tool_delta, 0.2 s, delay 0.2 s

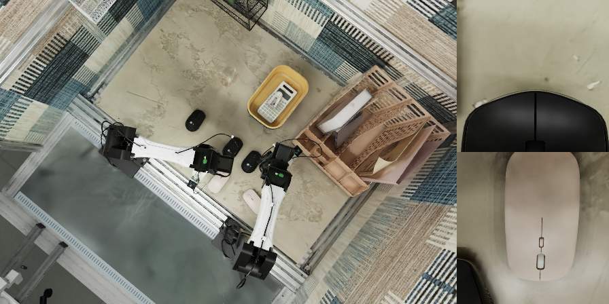R 156 1081 5, 14 98 13, 66 0 -75, 76. L -102 1117 29, -1 100 1, -86 -1 50, 61. Camera 1187, -2 100 6, 100 2 0

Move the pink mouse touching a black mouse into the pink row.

R500504507499503501501 L500500500500500500484
